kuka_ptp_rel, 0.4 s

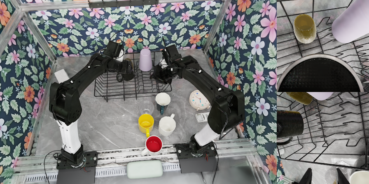R joints 20 89 78 -49 -19 43, 345 -122 199, 33 46 -83, -20 -82 -53, 37. L joints -29 113 101 -41 5 -16, 449 37 181, 48 -36 -80, -33 -92 22, 82. Camera -162 -8 885, 53 -3 -85, -8 -100 -2

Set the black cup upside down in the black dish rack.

R: PTP_REL {A1 0.64, A2 0.55, A3 3.12, A4 -14.82, A5 11.27, A6 -6.25}
R: GRIP(36.4)
L: PTP_REL {A1 -1.18, A2 5.56, A3 0.28, A4 4.14, A5 -0.95, A6 5.63}
L: GRIP(41.2)
